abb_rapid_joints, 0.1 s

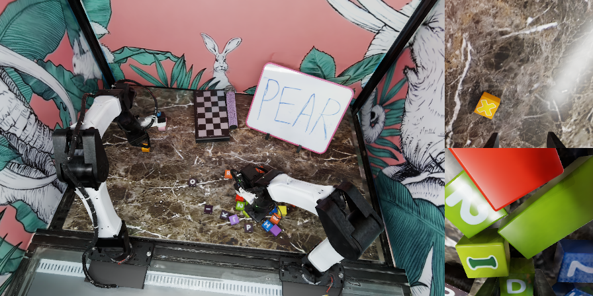R joints 45 92 47 -45 0 -5, 173 -132 18, 0 0 -100, 76 -66 0, 28. L joints 7 111 89 -66 13 64, 374 304 108, 5 -23 -97, -86 -51 7, 40. Camera -140 -20 920, 54 4 -84, 10 -100 2
T_ROB_R: MoveAbsJ [45.0,91.9,46.9,-45.3,0.5,-4.7], vmax, fine, tool0;
T_ROB_R: g_MoveTo 28.2;
T_ROB_L: MoveAbsJ [6.8,110.7,89.4,-66.1,13.2,63.9], vmax, fine, tool0;
T_ROB_L: g_MoveTo 39.9;

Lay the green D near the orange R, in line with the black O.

T_ROB_R: MoveAbsJ [45.1,89.8,47.2,-46.9,0.5,-4.8], vmax, fine, tool0;
T_ROB_R: g_MoveTo 0.0;
T_ROB_L: MoveAbsJ [13.8,116.8,97.4,-69.9,19.1,87.6], vmax, fine, tool0;
T_ROB_L: g_MoveTo 40.4;
